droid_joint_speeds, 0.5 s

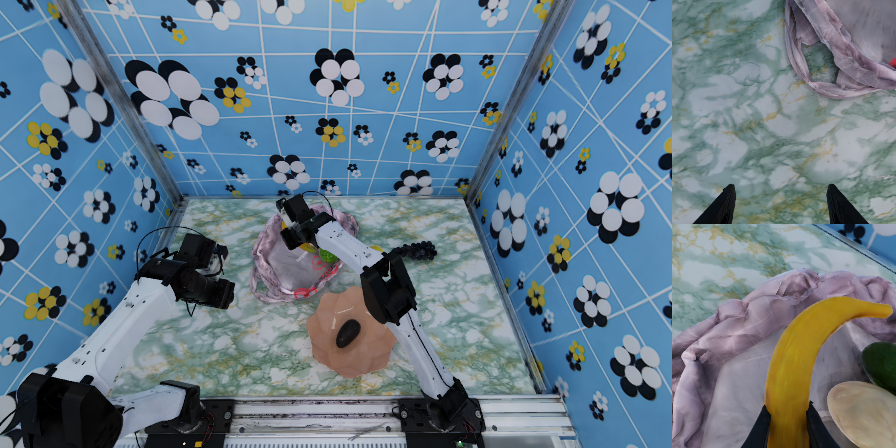R joints 39 140 126 -37 1 1, 489 91 97, 50 39 -78, 61 -79 0, 21. L joints -11 70 58 -60 -1 0, 252 258 144, 28 -4 -96, -18 -98 -1, 64. Camera -116 -48 888, 64 0 -77, 0 -100 0

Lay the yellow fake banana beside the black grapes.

[0.00, 0.00, 0.01, -0.01, 0.00, 0.00, 1.00, 0.00, 0.00, 0.00, 0.00, 0.00, 0.00, 0.30]
